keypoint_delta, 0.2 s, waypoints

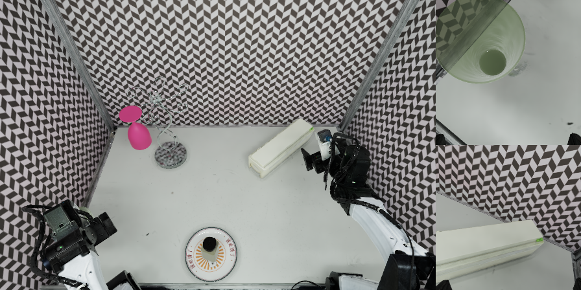R 327 639 519, -17 27 95, 91 -33 26, 93. L -385 718 252, -31 85 42, 78 -2 62, 94. Camera 888, -1 77 64, 100 1 0

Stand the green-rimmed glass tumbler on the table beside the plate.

R500499500496502500505501501 L491524498471486516480482505
